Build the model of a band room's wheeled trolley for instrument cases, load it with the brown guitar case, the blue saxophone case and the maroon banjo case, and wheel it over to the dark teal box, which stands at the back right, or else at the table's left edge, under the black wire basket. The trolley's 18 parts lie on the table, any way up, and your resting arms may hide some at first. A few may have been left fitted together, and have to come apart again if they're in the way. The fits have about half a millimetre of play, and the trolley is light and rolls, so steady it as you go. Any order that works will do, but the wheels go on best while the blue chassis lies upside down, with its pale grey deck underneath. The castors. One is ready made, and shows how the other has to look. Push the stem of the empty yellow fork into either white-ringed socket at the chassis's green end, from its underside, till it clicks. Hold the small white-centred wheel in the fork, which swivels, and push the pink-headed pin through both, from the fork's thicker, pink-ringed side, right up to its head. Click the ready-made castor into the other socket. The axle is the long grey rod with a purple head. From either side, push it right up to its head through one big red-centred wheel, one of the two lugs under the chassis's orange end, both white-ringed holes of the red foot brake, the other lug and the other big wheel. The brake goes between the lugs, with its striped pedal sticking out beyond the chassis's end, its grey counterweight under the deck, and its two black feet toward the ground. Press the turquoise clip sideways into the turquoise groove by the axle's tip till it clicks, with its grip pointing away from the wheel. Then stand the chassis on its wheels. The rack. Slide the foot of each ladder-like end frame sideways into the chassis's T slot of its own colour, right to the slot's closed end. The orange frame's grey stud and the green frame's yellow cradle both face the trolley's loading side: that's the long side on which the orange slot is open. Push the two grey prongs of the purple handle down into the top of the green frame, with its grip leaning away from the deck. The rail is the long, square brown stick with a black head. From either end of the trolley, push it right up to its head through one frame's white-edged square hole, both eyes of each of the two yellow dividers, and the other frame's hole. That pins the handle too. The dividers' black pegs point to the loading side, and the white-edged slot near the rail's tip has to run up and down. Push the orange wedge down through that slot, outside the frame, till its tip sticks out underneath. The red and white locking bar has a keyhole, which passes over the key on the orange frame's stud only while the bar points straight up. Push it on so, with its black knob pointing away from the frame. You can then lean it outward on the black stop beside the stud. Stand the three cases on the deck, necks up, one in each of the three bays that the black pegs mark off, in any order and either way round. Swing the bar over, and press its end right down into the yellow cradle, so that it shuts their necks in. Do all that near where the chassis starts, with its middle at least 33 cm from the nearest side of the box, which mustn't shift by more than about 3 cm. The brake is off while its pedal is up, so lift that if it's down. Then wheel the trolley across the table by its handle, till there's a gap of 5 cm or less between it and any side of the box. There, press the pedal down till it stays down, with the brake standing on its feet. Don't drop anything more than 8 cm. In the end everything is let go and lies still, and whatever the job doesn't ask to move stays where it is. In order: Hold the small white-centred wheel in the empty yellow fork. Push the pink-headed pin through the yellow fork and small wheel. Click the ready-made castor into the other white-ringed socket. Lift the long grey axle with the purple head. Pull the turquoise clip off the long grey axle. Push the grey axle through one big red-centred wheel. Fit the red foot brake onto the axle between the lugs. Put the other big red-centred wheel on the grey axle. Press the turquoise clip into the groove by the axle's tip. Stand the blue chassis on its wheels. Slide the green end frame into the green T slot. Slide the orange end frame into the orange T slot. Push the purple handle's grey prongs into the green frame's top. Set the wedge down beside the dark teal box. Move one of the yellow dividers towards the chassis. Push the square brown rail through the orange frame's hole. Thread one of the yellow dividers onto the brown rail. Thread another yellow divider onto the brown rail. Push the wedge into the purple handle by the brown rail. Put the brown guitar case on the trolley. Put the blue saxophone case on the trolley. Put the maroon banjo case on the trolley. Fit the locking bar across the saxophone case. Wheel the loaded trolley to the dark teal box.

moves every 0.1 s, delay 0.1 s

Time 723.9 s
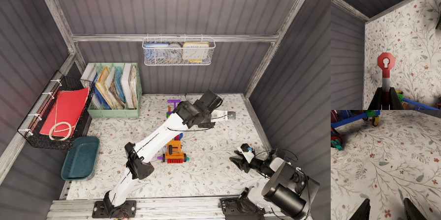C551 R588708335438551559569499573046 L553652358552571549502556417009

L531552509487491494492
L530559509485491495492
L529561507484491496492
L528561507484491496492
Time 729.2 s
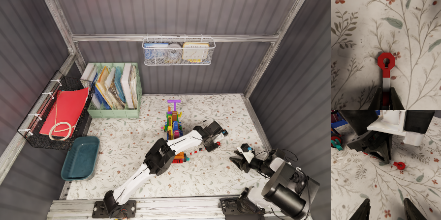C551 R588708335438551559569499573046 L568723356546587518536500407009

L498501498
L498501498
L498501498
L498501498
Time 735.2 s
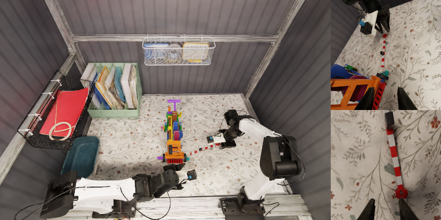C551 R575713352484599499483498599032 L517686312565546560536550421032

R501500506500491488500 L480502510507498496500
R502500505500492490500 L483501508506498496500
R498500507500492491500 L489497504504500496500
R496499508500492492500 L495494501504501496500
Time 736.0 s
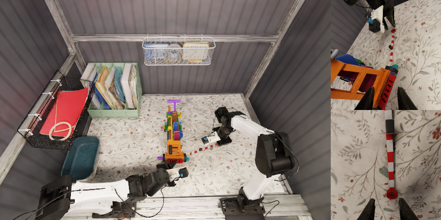C551 R571712355496600500470499596032 L512688315564543564539553425032

R495500507500494494500 L498496499502501498500
R497500507500495495500 L499497499
R499501505500496495500 L500498499
R501501504500497496500
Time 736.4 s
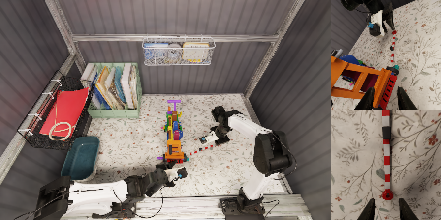C551 R569711356498600500467499594032 L511687315565540564540554426032

R502501503500498496500
R502501503500498497500
R502501503500498497500
R501501503500498497500
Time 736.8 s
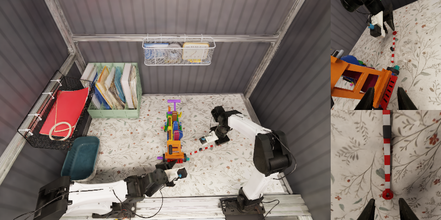C551 R569711356499600500467500594032 L511687315565540564540554426032

R500501502
hold
hold
hold
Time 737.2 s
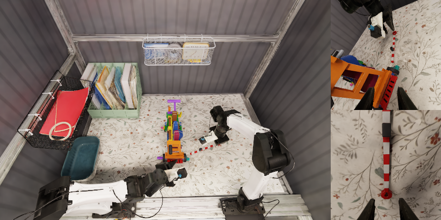C551 R569712356501600500465500594032 L511687315565540564540554426032

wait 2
R499506504501500501500
R498512508503500501500
R498519507
R498521505
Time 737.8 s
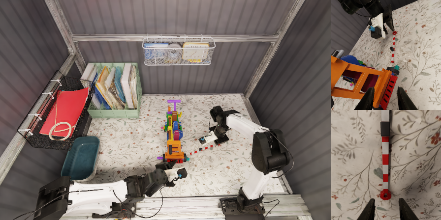C551 R569713357501600501465500594032 L511687315565540564540554426032

R499521501
R499516501
R500513500500500500500
R500512499
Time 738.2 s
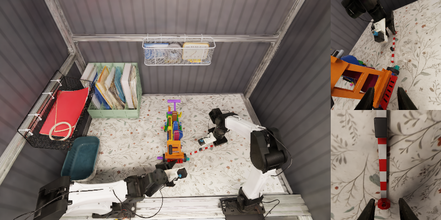C551 R569718358501600501465499594032 L511687315565540564540554426032

R501513497
R501513496499500500500
R501514495
R501512496
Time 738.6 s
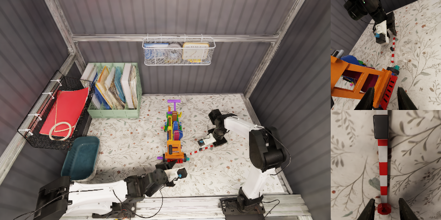C551 R569720357501600500465500594032 L511687315565540564540554426032

R501509496
R501506498
R501505498
R501505498
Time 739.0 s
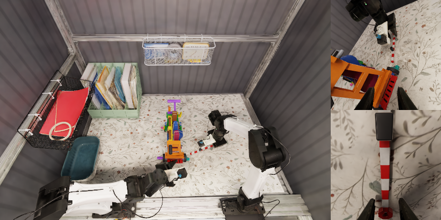C551 R569721357501600500465500594032 L511687315565540564540554426032

R501505498
R501504498
R500502499
hold
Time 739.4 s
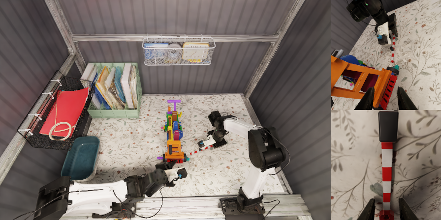C551 R569723356501600500465500594032 L511687315565540564540554426032

hold
hold
hold
hold
R500500500499500500468
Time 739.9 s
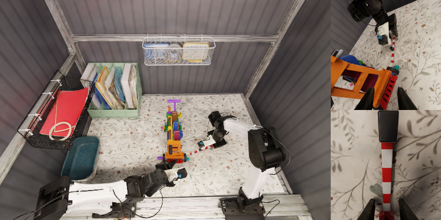C551 R569723356501600500465500594032 L511687315565540564540554426032

R500500500499500500468
R500500500499500500488
R500500500499500500492
R500500500499500500492
